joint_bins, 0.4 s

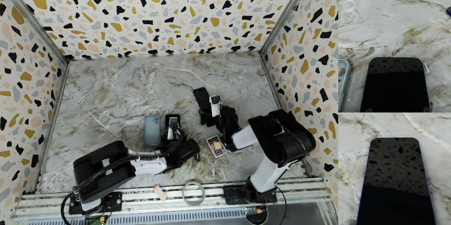R joints 16 109 23 56 1 0, 385 -202 13, 86 21 -47, 25 -97 2, 92. L joints -68 113 52 11 -54 -46, 281 -18 36, 89 -2 -45, -2 -100 1, 41. Camera -8 10 775, 45 -1 -89, -5 -100 -1

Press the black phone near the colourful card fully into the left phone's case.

128 128 128 128 128 128 254 128 130 129 128 127 128 111
